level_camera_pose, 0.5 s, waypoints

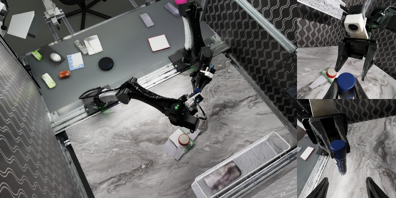R 208 1180 594, 48 45 75, 66 37 -65, 61. L 243 1163 645, -31 0 -95, -87 -40 28, 24. Camera 1390, 0 89 46, 100 0 0
R552795398548545575566537435061 L561791411469500405413460528024

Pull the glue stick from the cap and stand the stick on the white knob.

R552793400548543577568538437060 L561791411469500405413460528016
